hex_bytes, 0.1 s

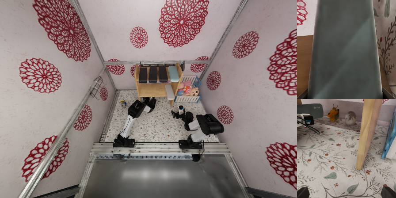R 277 792 476, -41 28 87, 90 1 43, 91. L -83 810 656, -60 12 79, 1 99 -14, 75. Camera 878, -2 78 63, 100 2 0

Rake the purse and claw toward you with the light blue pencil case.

80080080080080080000085A7E588183680A81CA11
